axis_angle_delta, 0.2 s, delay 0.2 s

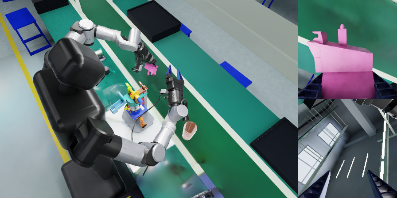R 566 15 362, 52 85 9, -68 35 64, 66. L 548 224 213, 36 -9 -93, -35 91 -23, 67. Camera 26 -536 1228, 29 45 -84, 83 -55 0

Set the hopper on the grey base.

right position: 0.0 0.0 0.0; rotation: 0.75 0.63 0.18 0.1; gripper: 6.7
left position: 1.8 -2.8 5.8; rotation: -0.13 -0.51 -0.85 10.8; gripper: 5.2
